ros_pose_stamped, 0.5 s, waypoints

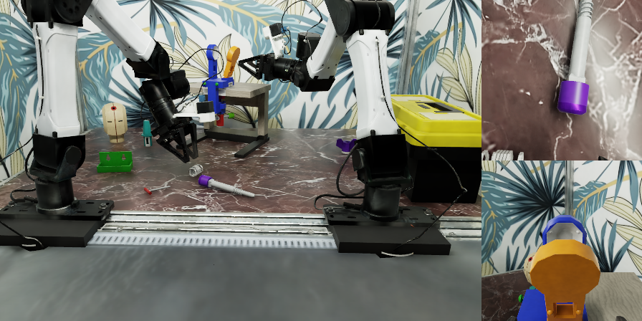R 466 -47 261, 38 92 11, 93 -38 0, 58. L 210 85 68, -24 -49 -84, -95 29 10, 44. Camera -658 -73 354, 95 4 -32, 4 -100 0
right_pose: {position: {x: 0.4663, y: -0.0467, z: 0.2605}, orientation: {x: -0.554, y: -0.372, z: -0.618, w: 0.414}}
right_gripper: {position: 0.0581}
left_pose: {position: {x: 0.2098, y: 0.0848, z: 0.0676}, orientation: {x: 0.582, y: -0.761, z: 0.129, w: 0.256}}
left_gripper: {position: 0.0441}

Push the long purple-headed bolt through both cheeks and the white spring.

right_pose: {position: {x: 0.4663, y: -0.0466, z: 0.2610}, orientation: {x: -0.555, y: -0.373, z: -0.616, w: 0.417}}
right_gripper: {position: 0.0584}
left_pose: {position: {x: 0.1981, y: 0.0782, z: 0.0603}, orientation: {x: 0.484, y: -0.801, z: 0.179, w: 0.302}}
left_gripper: {position: 0.0447}
